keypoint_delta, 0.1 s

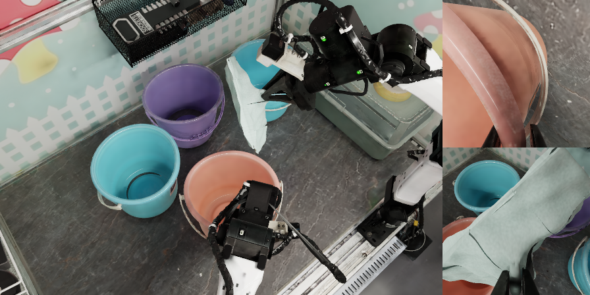R 97 570 475, -76 64 15, 19 -1 98, 9. L 39 781 259, -7 92 40, 6 40 -91, 19. Camera 962, 0 86 52, 100 0 0

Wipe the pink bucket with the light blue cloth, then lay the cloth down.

R487509473504503497498503480 L509490512506485538509489513
